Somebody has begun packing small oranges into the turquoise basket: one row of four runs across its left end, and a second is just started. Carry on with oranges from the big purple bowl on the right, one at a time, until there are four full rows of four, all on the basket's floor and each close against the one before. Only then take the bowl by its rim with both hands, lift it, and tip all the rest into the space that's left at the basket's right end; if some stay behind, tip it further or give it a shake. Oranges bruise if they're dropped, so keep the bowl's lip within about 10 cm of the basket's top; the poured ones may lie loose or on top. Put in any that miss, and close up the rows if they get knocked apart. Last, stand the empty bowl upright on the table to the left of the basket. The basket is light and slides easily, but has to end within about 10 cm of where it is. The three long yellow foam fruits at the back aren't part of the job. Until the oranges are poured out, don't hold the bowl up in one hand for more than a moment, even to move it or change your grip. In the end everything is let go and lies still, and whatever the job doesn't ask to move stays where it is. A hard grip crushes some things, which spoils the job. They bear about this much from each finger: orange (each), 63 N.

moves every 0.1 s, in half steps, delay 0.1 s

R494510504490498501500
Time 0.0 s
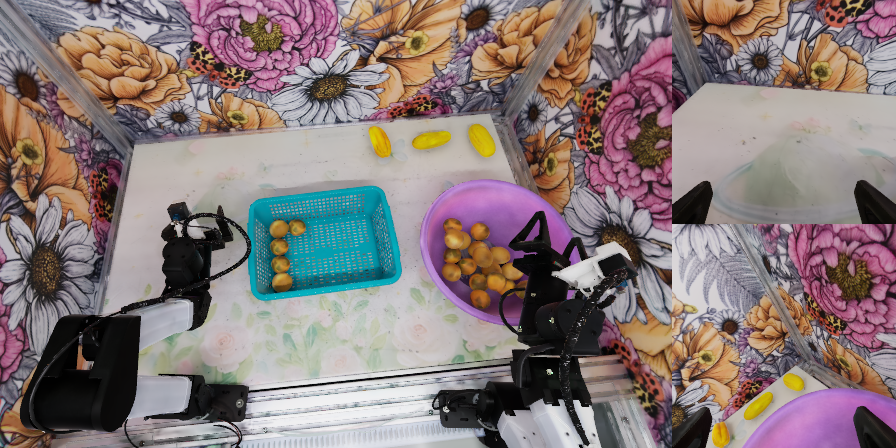C565 R593635315537493593583547470094 L414677342479523595597499522093

R485522509478496504500
R469540518455494509493
R458546525439490512493
R452560527423490514490
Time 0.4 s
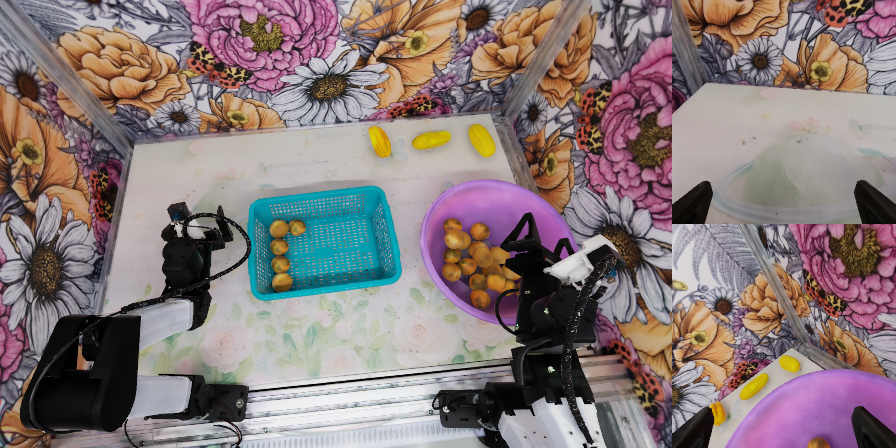C565 R588640318532511594584544467088 L414677342479523595597499522093

R452584523409492515493
R449602516401492515490
R445606510397492517493
R444606504395490516491
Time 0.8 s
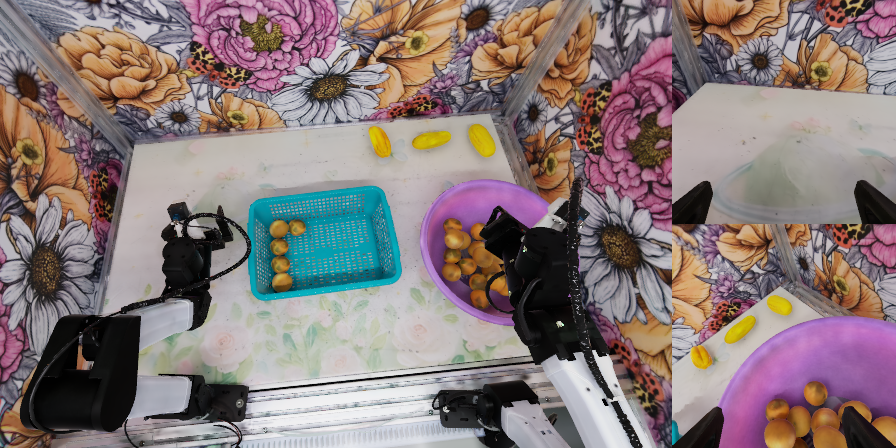C565 R580654326524556579584529454076 L414677342479523595597499522093

R440594500398490519494
R440588494402488519491
R441584488405488517494
R451566478421490514495
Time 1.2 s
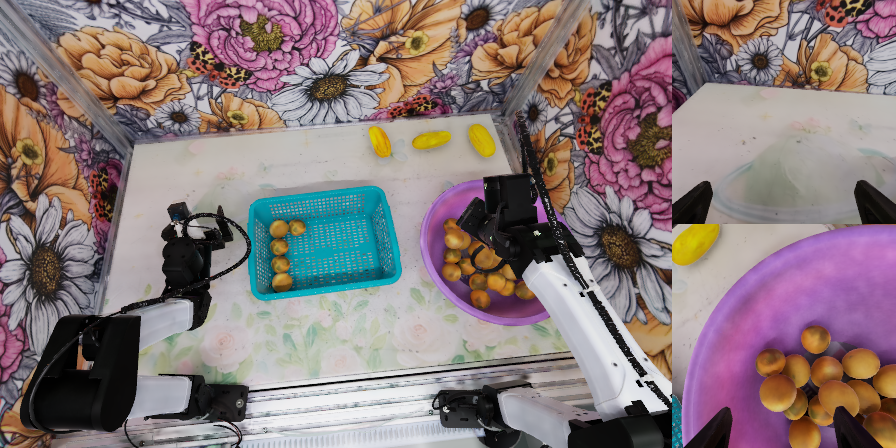C565 R571668332515588544585511449065 L414677342479523595597499522093

R460548473435492513500
R474528466453496509500
R482512469468498506500
R490504471480498503500
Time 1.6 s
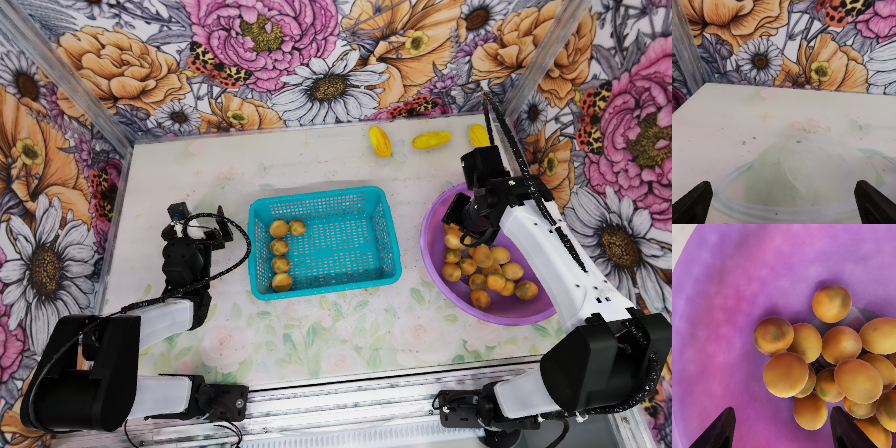C565 R566675332509597521586503450063 L414677342479523595597499522093

R494498475486500501500
R495498482490500501500
R495496486492500499500
R495496490494500500500
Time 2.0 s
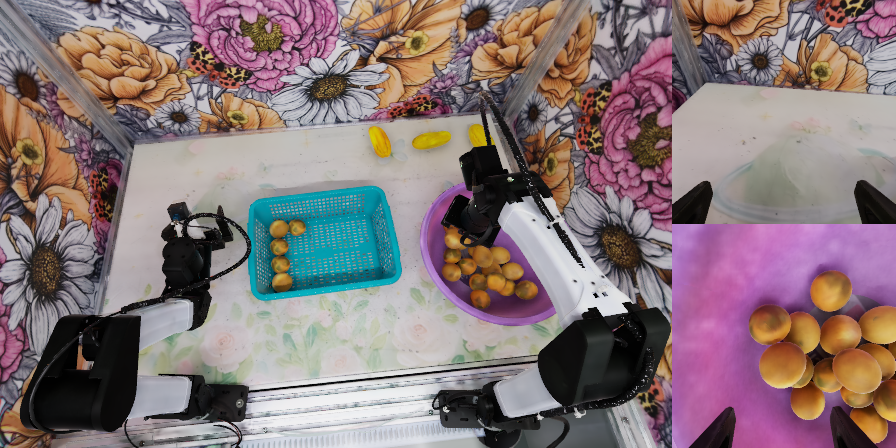C565 R566675330508598518586502450063 L414677342479523595597499522093

R497498492
R498500494
R500502494
hold
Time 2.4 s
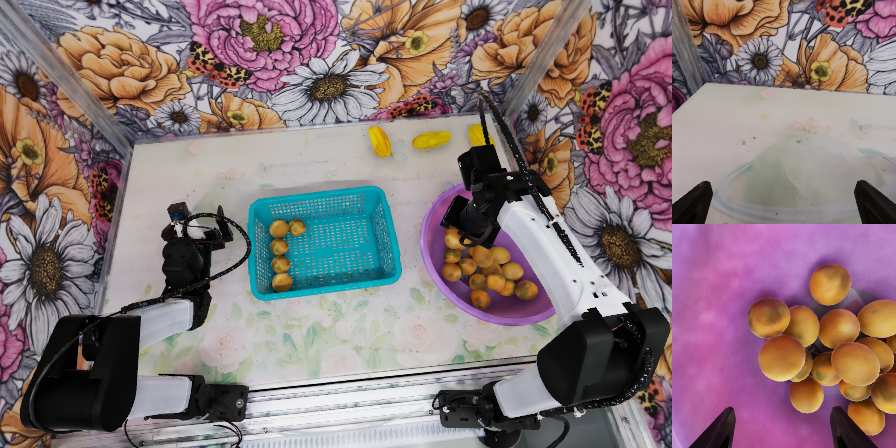C565 R566675329508598516586501450063 L414677342479523595597499522093

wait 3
R499518508
R499538512
R501560516500500500495
R503580514498500500495
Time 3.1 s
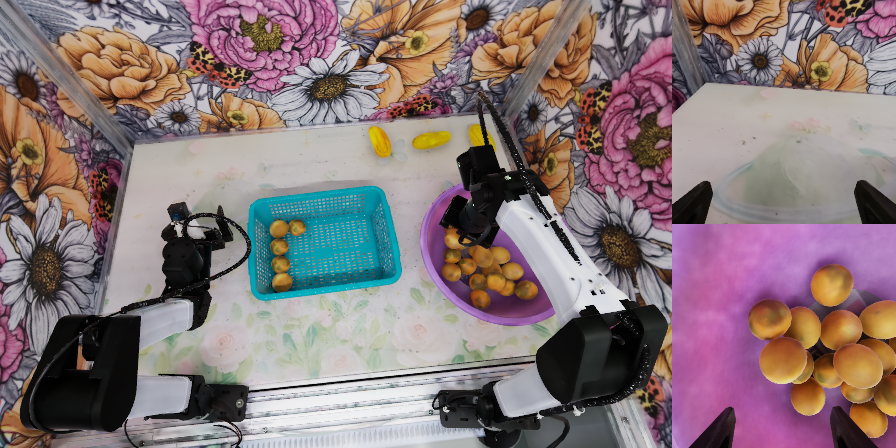C565 R565677330508598516586501450061 L414677342479523595597499522093

R505576514
R505562514
R507546515
R507540513
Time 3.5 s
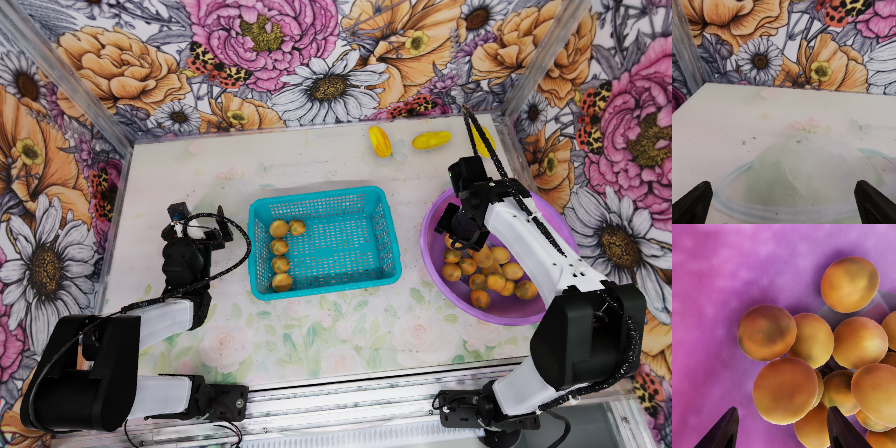C565 R565687331509599514586500450059 L414677342479523595597499522093

R507532509
R508524503
R508516501
R508514499
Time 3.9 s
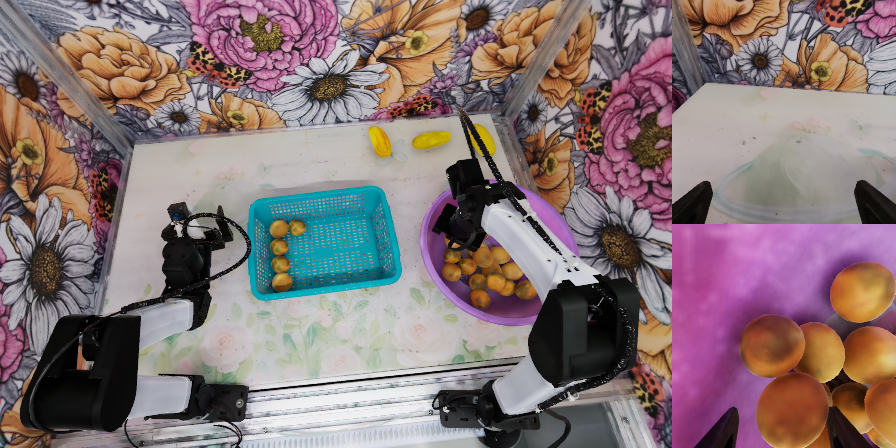C565 R565689332508598515586501450059 L414678342479523595597499522093

R508514499
R508514499
R506512498
R504508498
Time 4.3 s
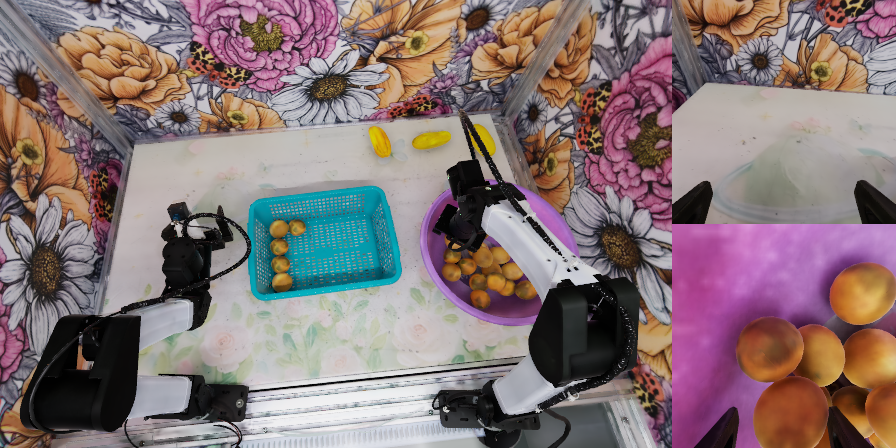C565 R566690332508598516586501449059 L414678342479523595597499522093

R502504498
hold
hold
hold
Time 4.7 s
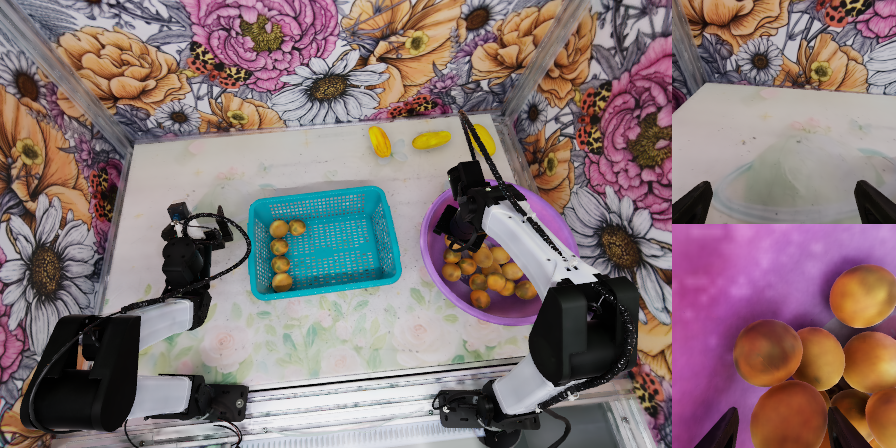C565 R566691332508598516587501450059 L414678342479523595597499522093

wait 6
R500500496500500500495
R500500496500500500495
R500498498500500500492
R500496502502500500492
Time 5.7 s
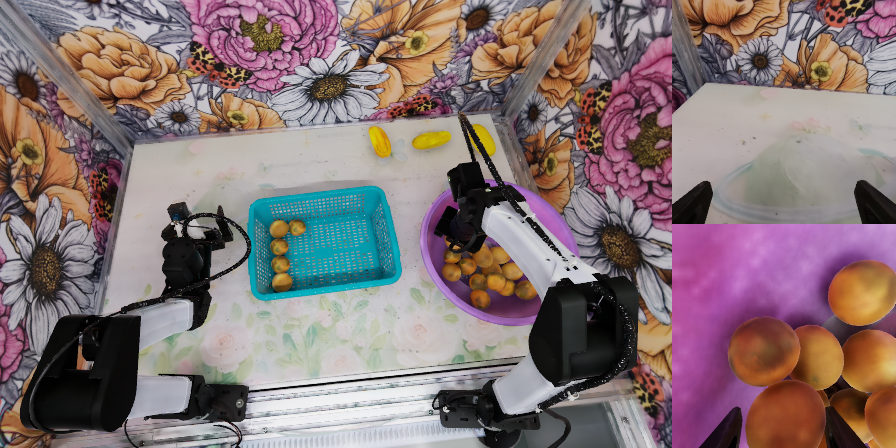C565 R566692331508599515587500450052 L414678342479523595597499522093

R500494502502500500492
R498494504502500500492
R494468502502500500492
R494442498502500500492
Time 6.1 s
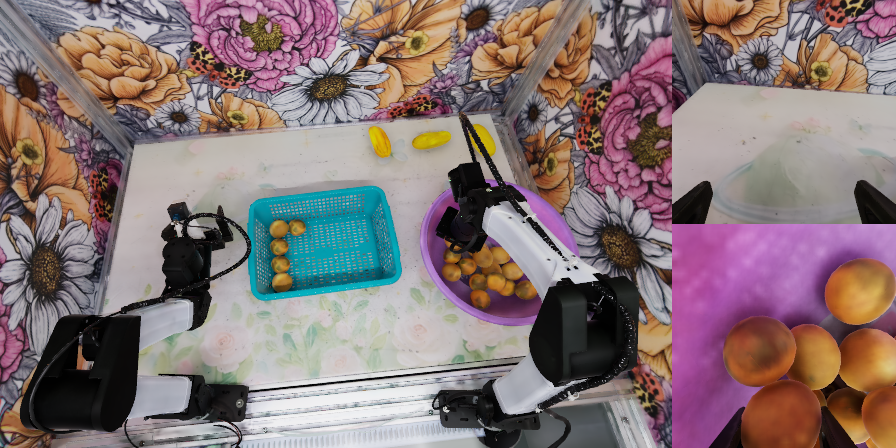C565 R566692331508599514586500450046 L414678342479523595597499522093

R494390498506484500492
R492346497512470503495
R460322499520438503506
R430318495522414504500
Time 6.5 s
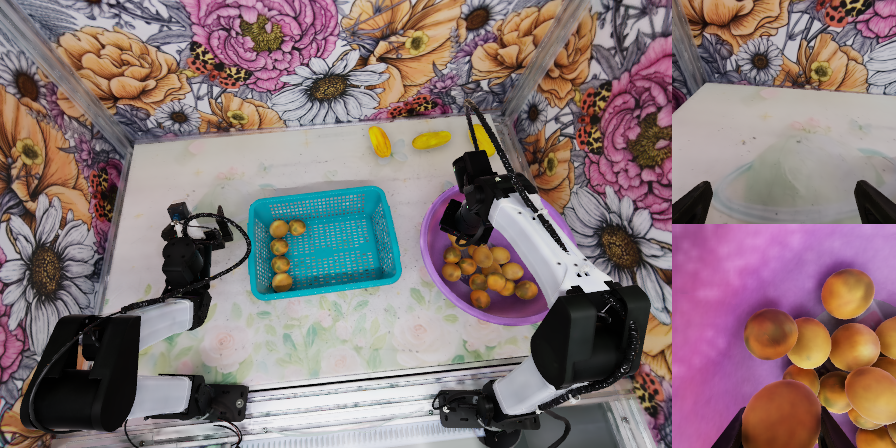C565 R565676332506598518591502459045 L414678342479523595597499522093

R378376491520404503500
R340432490516400501500
R322480489512406501500
R319492501516412503500
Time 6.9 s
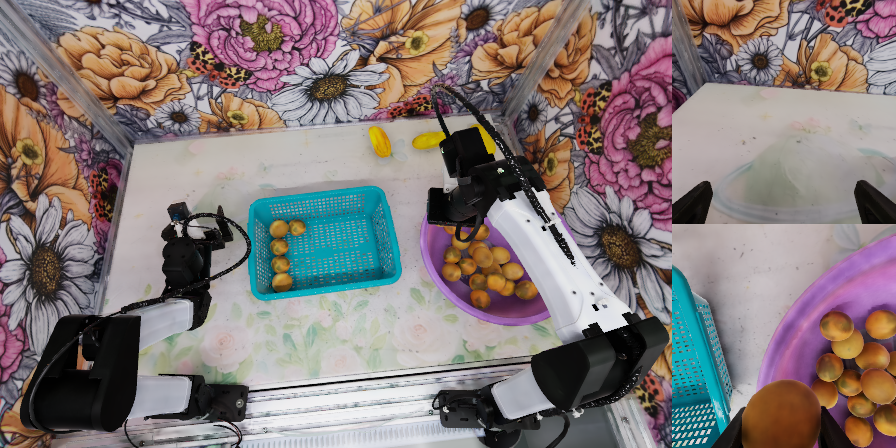C565 R543662330493597525600505508045 L414678342479523595597499522093

R320498517520418505500
R318500527524422508500
R311496530525420510500
R307492530527420512500
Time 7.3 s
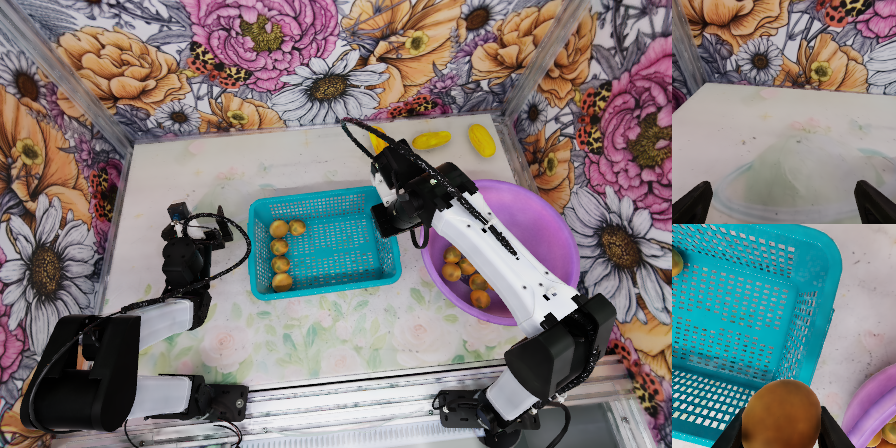C565 R516667329483596523587504548045 L414678342479523595597499522093

R311504528525426514500
R316518525523432514500
R340536520517454511500
R360546518513474511500
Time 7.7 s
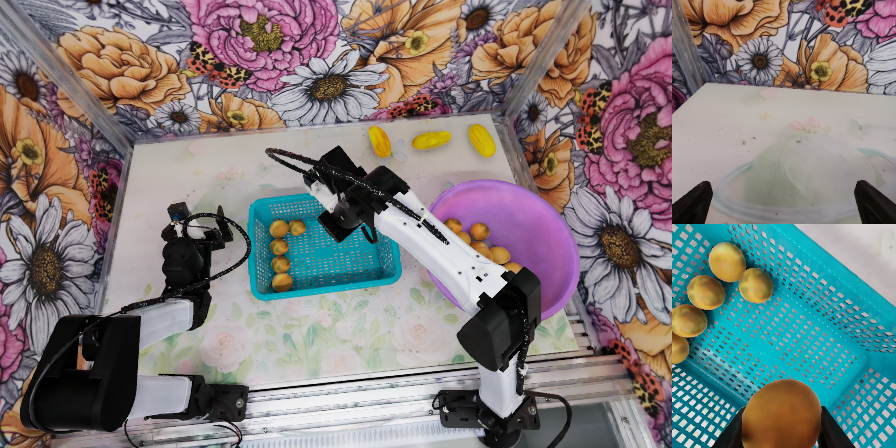C565 R489674331473594521565502576045 L414678342479523595597499522093

R401530515511488511500
R431508517511496511500
R454484521513500513500
R462472525513502513500
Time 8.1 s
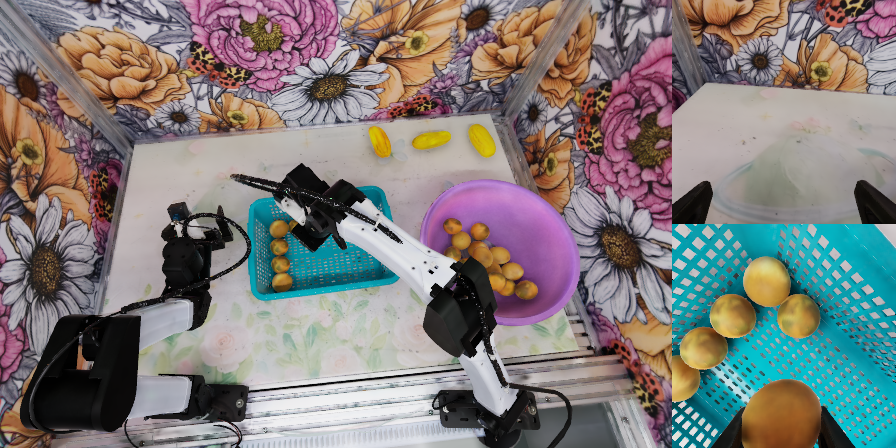C565 R479683330472594519560502580045 L414678342479523595597499522093

R466472522513504513500
R470474520511504511500
R475478514509502511500
R475478514509502509500
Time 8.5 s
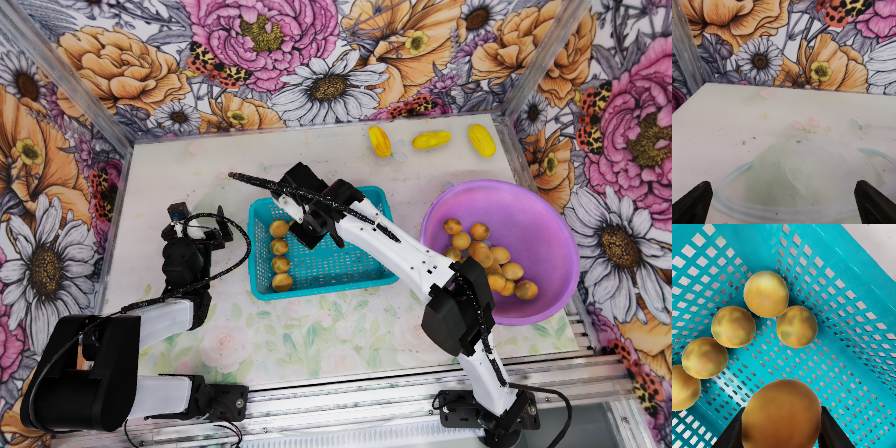C565 R478682331471593521561501579045 L414678342479523595597499522093

R477478514509502509500
R477478512509502509500
R479480511507502509500
R485486509506502506500
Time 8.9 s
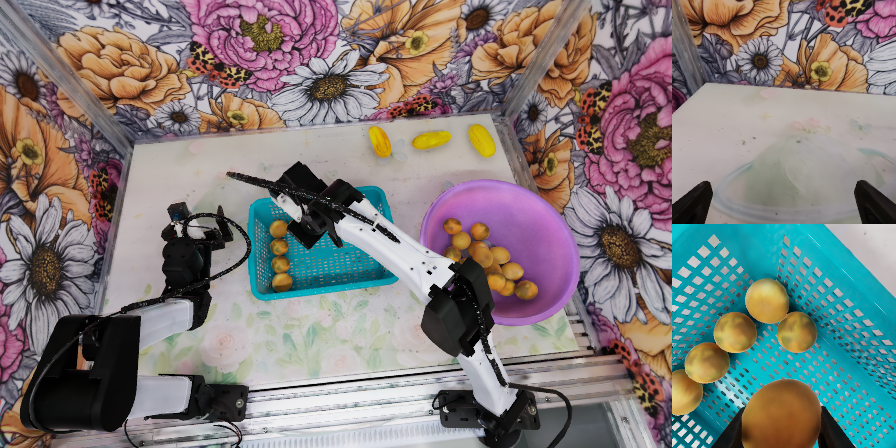C565 R476680332469592523561501579045 L414678342479523595597499522093

R491490507
R496496506
hold
hold
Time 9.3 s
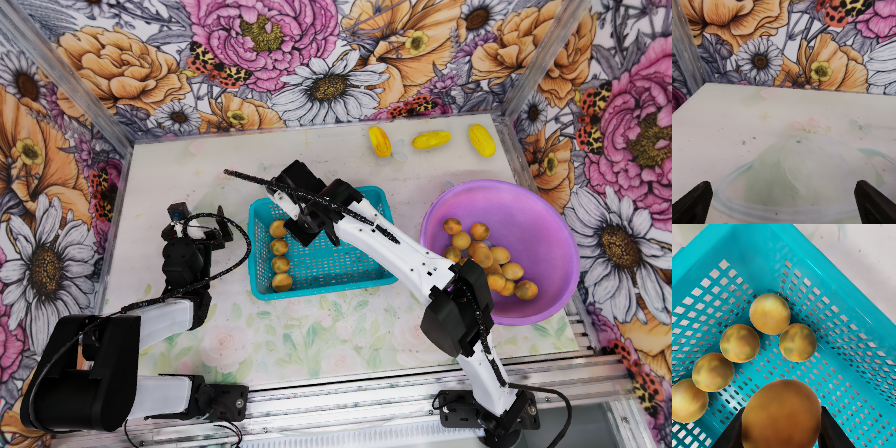C565 R474679333467591525562501579045 L414678342479523595597499522093

R502504498
R502504498
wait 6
R501524492
R499546484
R495570480
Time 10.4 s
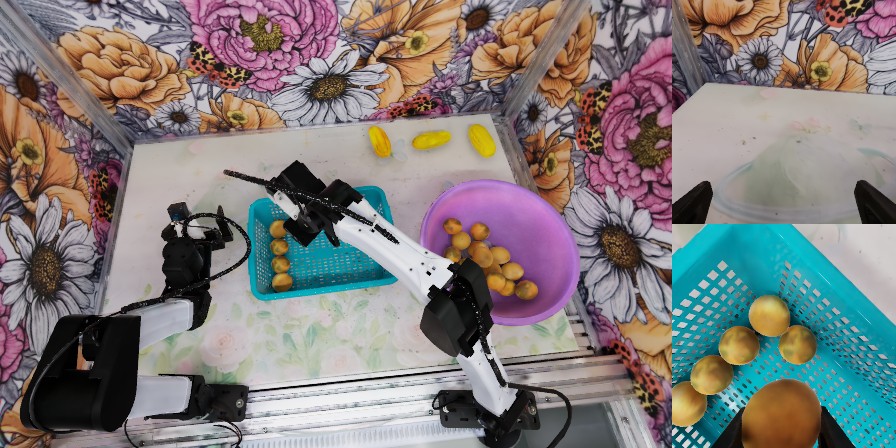C565 R475684332468592524562501579045 L414678342479523595597499522093

R485570483
R476542498505500508500
R475526510507500511500
R479520515507500509500
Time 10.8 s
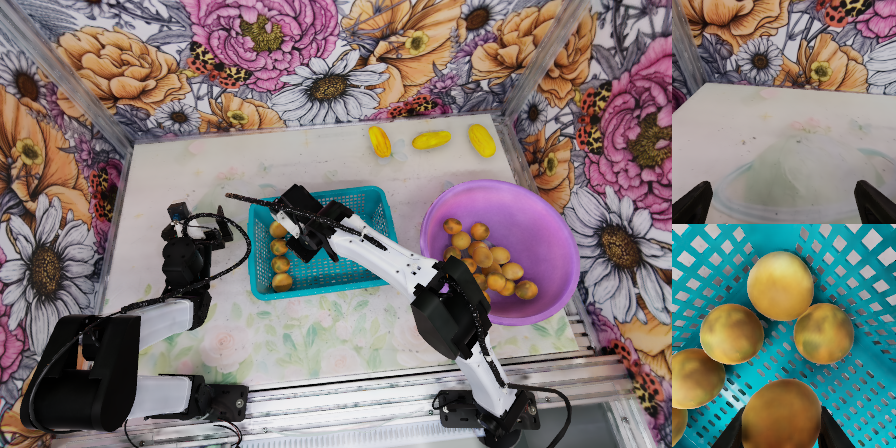C565 R473694329469592523561501579045 L414678342479523595597499522093

R485528509
R492536503
R494536502
R496526500
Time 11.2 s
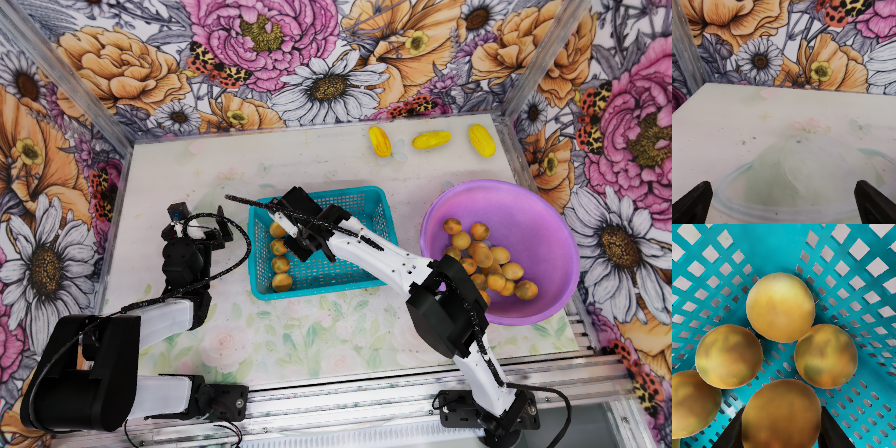C565 R471698331467591525561501579045 L414678342479523595597499522093

R498516498
R500512498
R502512498
R502510498
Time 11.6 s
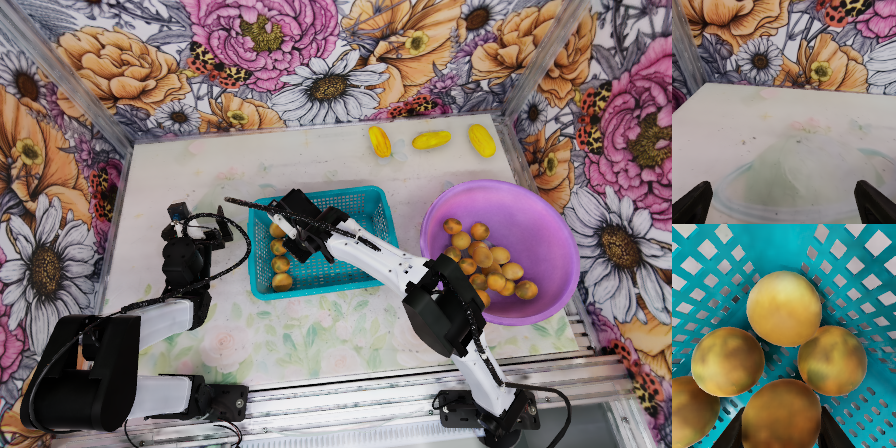C565 R471698331466591525561501579045 L414678342479523595597499522093

R504510498
R504510500
R504508500
R504504500
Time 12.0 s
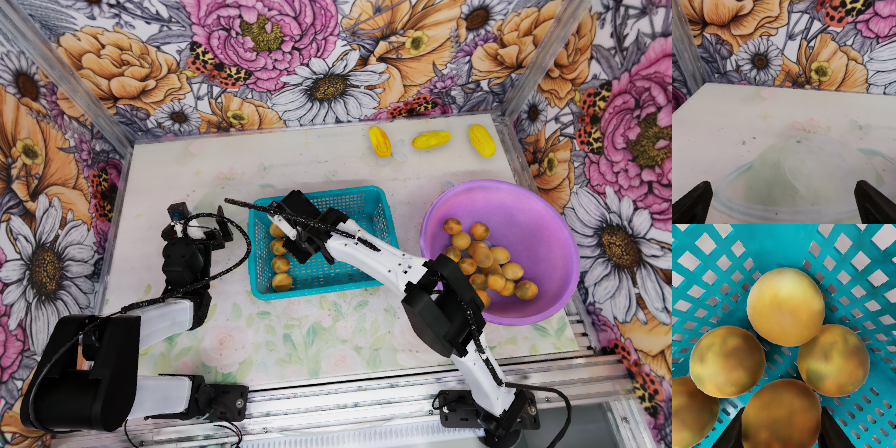C565 R471699330466591525561501579045 L414678342479523595597499522093

hold
hold
hold
hold
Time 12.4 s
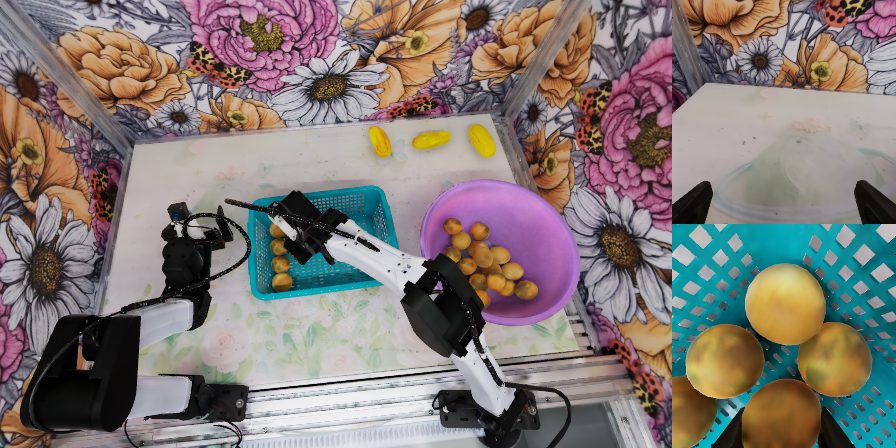C565 R471700330467591525561501579045 L414678342479523595597499522093

hold
R500498500498500500516
R500498500500500500516
R500498500500500500510
hold
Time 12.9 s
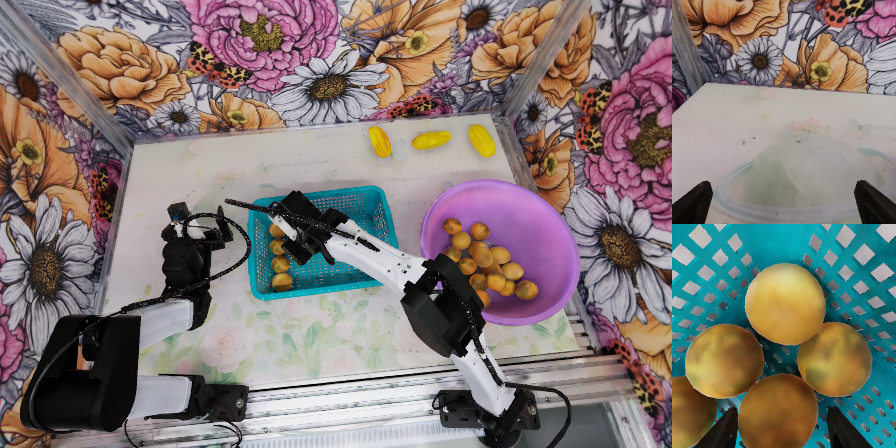C565 R471700330467591525561501579059 L414678342479523595597499522093

R506476494
R513454491
R523408486
R533362484
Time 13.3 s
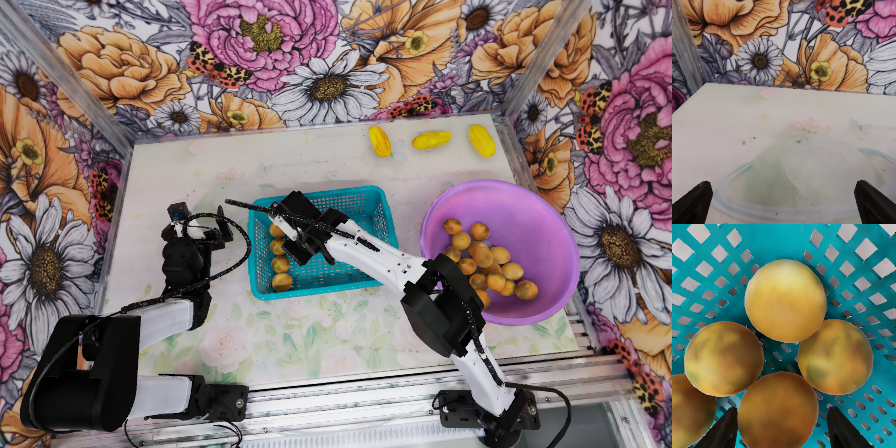C565 R472700329469592523561501579059 L414678342479523595597499522093

R557320486
R581298488506502506500
R624332483502504502500
R650378477496504498500
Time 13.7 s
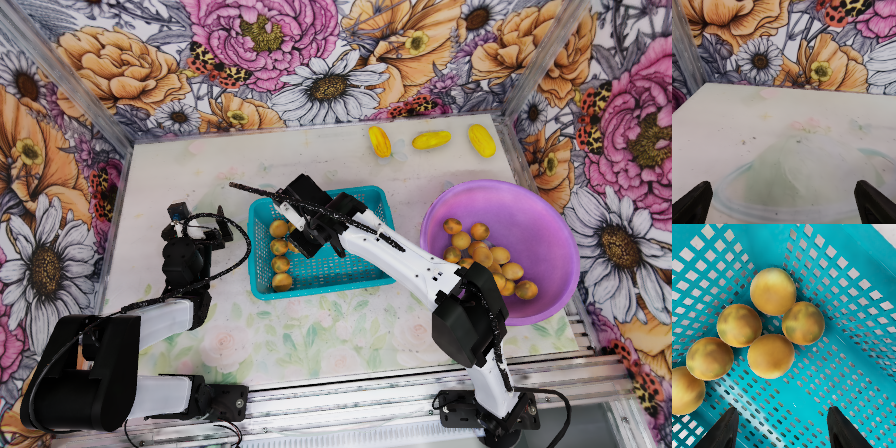C565 R482676330467591526564500577059 L414678342479523595597499522093

R669430468492504493500
R675466461489502489500
R671476460491500491500
R663470462492498495500
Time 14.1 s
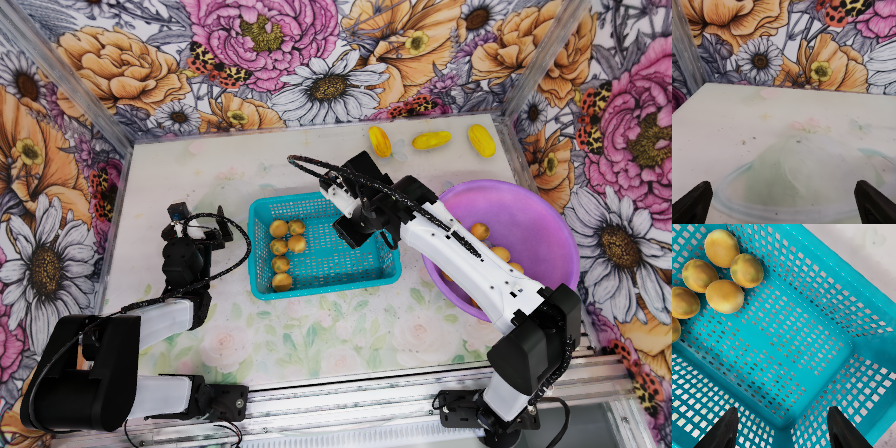C565 R509668328473593525569500572059 L414678342479523595597499522093

R661464462494498498500
R659464461496496498500
R658470457494496498500
R656478453492494495500
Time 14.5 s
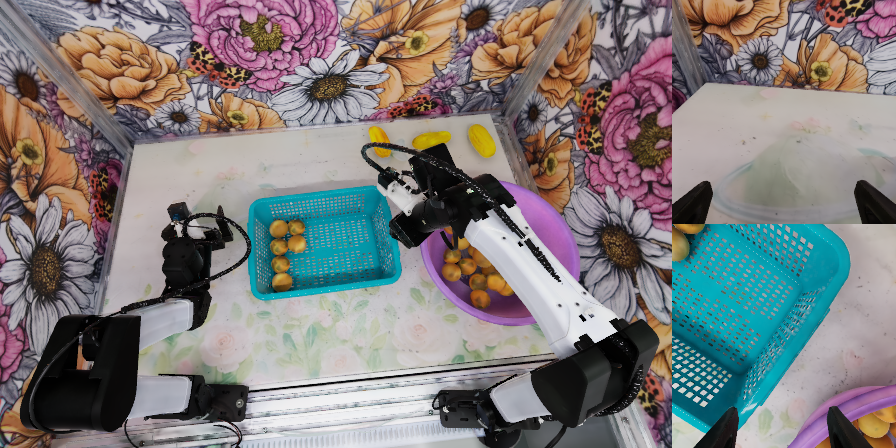C565 R537664327477594526574500567059 L414678342479523595597499522093

R654492449490494495500
R650506445490492497500
R643526440490492497500
R635538442490490499500
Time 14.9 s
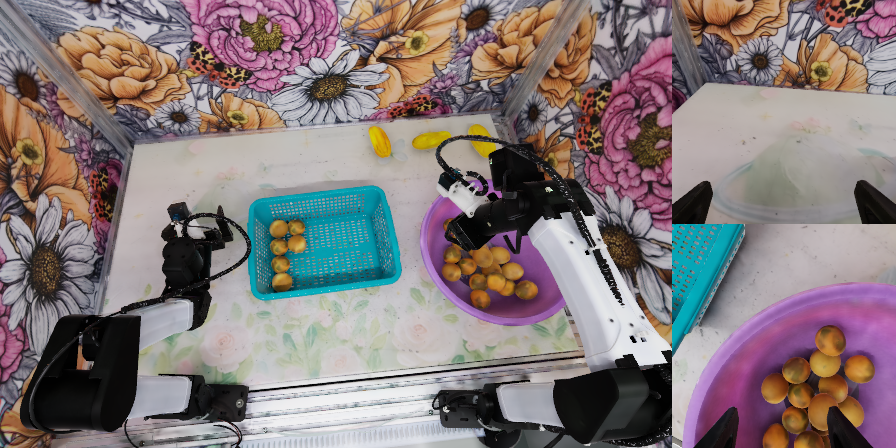C565 R566665324481595525579500561059 L414678342479523595597499522093

R606542446492488499500
R586542454496488502500
R549532463500486502500
R526520474502486502500
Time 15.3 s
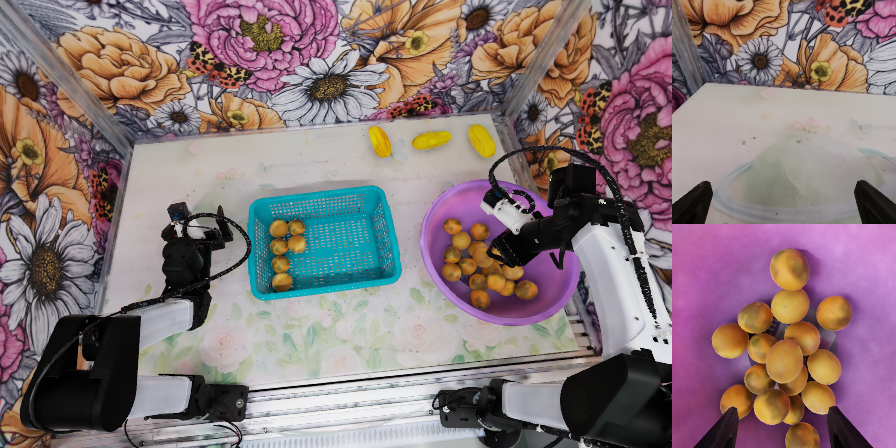C565 R585673317483597520580501560059 L414678342479523595597499522093

R505504484504486502500
R495494488504490504500
R489492487502492506500
R487494485500494506500
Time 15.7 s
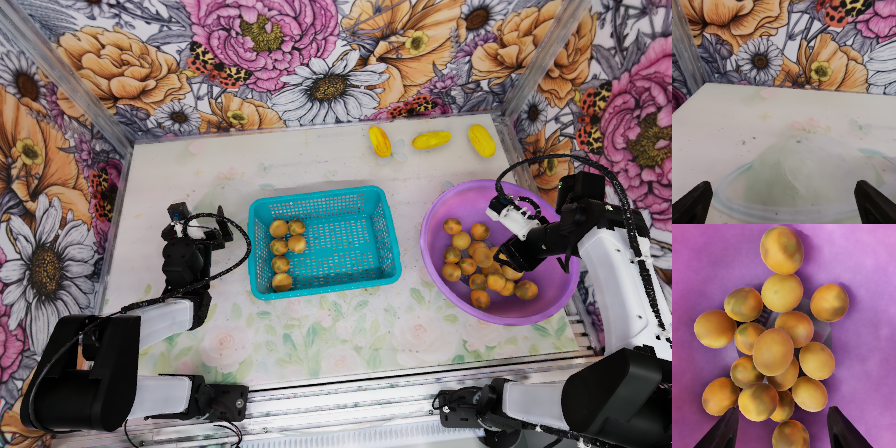C565 R587674317484596521578499562059 L414678342479523595597499522093

R487494483500494506500
R487494483500494506500
R489494483500496506500
R491494485
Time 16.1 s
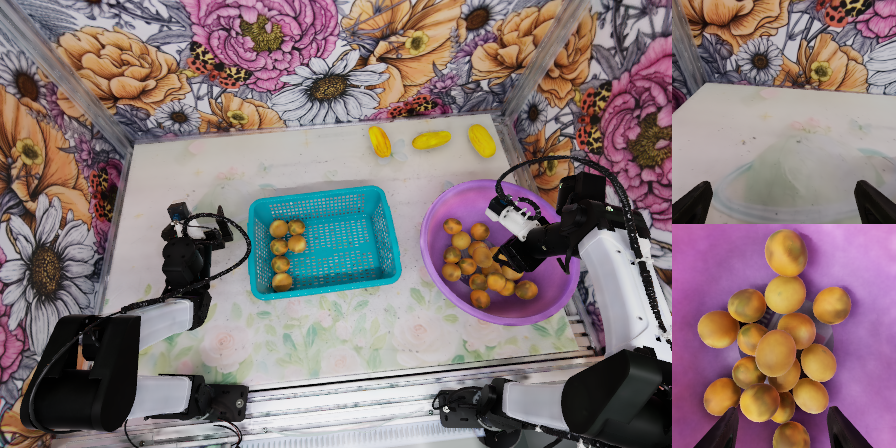C565 R586674317482596522577500564059 L414678342479523595597499522093

R495498490
R496502494
R498504496
hold
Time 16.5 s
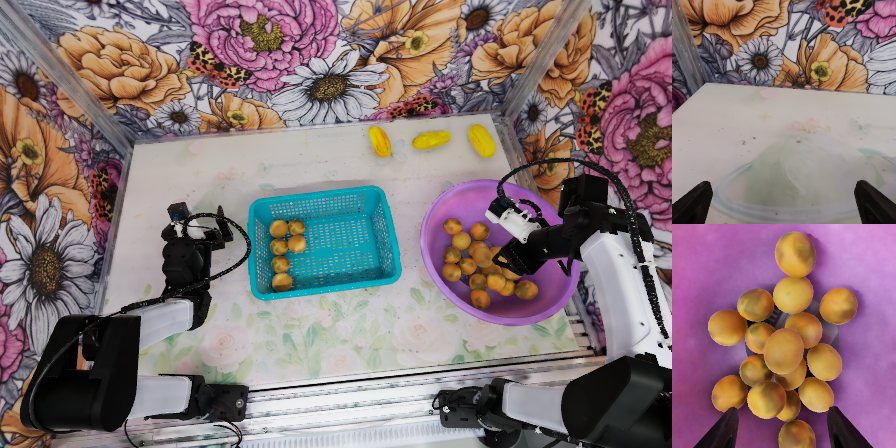C565 R585673315480596521576501564059 L414678342479523595597499522093

hold
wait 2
R497522508
R493542512
R489568519
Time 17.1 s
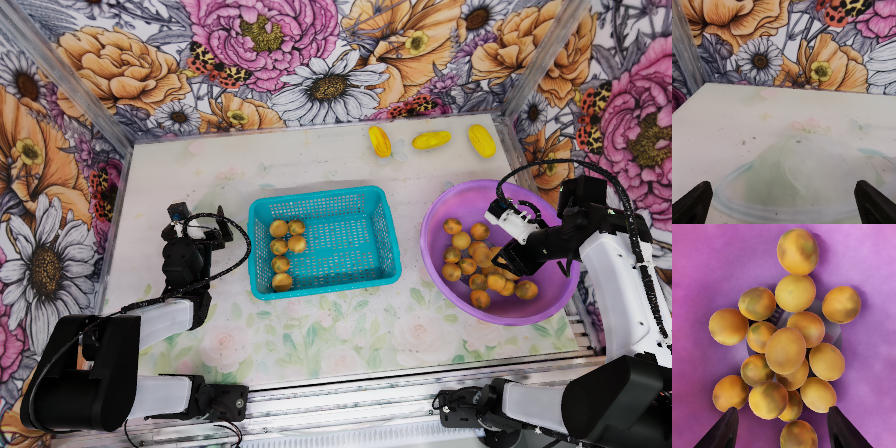C565 R585676315480596520576503564059 L414678342479523595597499522093

R486582531
R485578537
R489568539
R495550538506504496500
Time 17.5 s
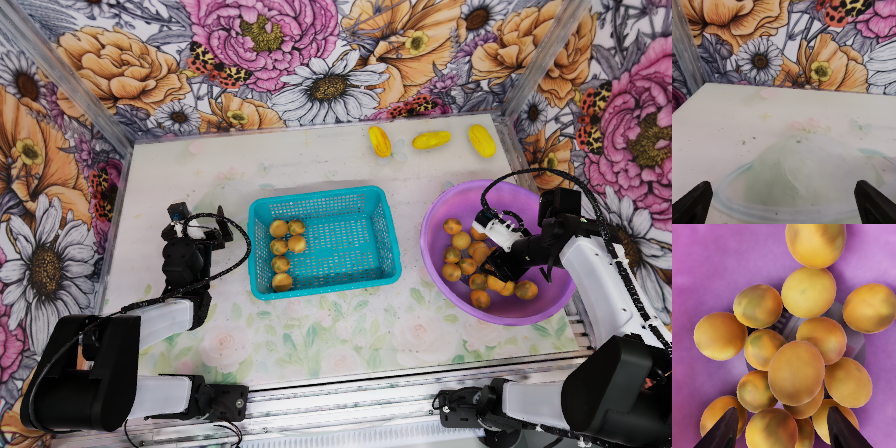C565 R582687316479596518576504565059 L414678342479523595597499522093

R496542534506502496500
R498530524
R499522518
R501514514
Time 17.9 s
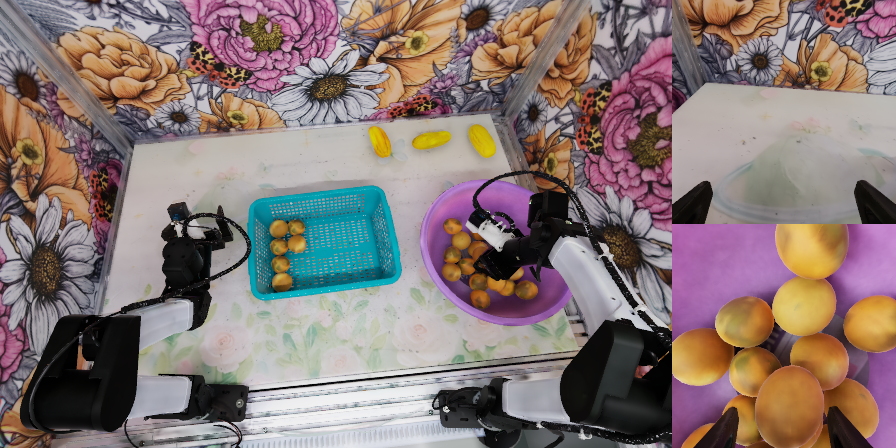C565 R582691318479596521576502565059 L414678342479523595597499522093

R499512512
R499512508
R499512508
R500512506
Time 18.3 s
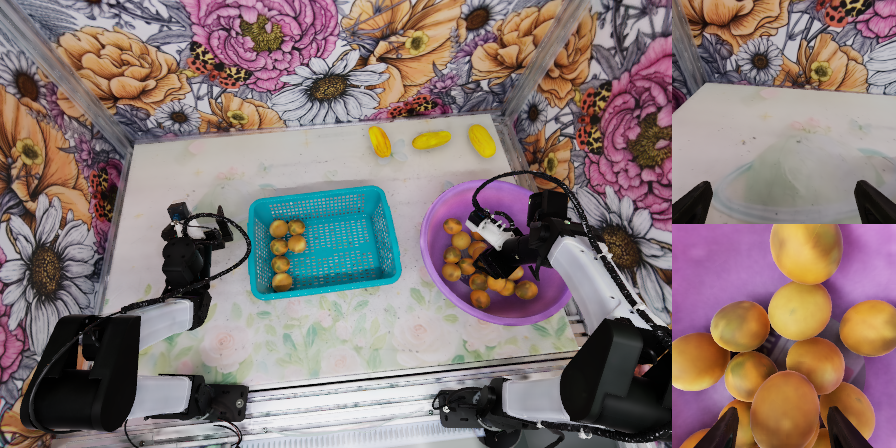C565 R581692319479596521576502565059 L414678342479523595597499522093

R502506504
R504502502
hold
hold
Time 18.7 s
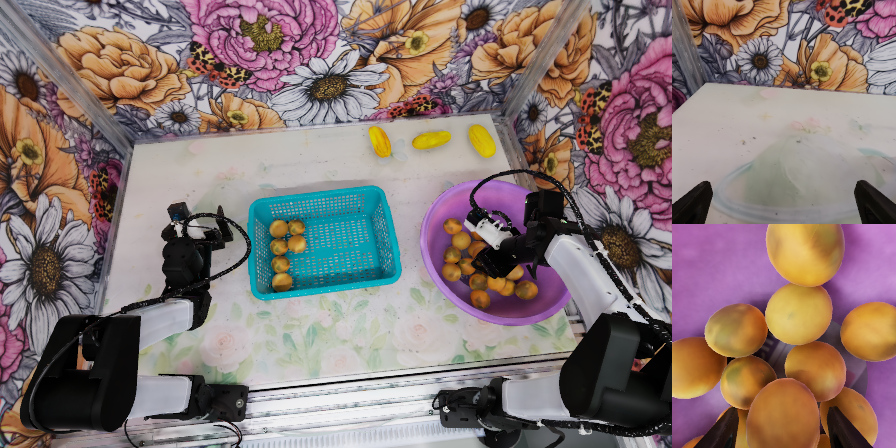C565 R582693320481596521577501564059 L414678342479523595597499522093

R500500500500500500495
R500498500500500500495
R500500500500500500492
R500500500500500500492
